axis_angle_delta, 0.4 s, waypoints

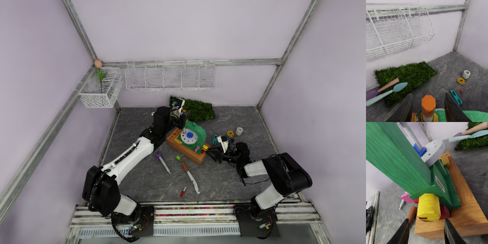R 300 -98 107, 44 87 -22, 68 -48 -55, 42. L 410 44 319, 78 -57 -24, -59 -81 1, 39. Camera -113 59 888, 63 -1 -78, -2 -100 0

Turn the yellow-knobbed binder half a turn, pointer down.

right position: 1.4 1.1 0.4; rotation: 0.09 -0.81 -0.58 1.3; gripper: 4.3
left position: 0.0 0.0 0.0; rotation: -0.01 -0.96 0.28 0.1; gripper: 4.0
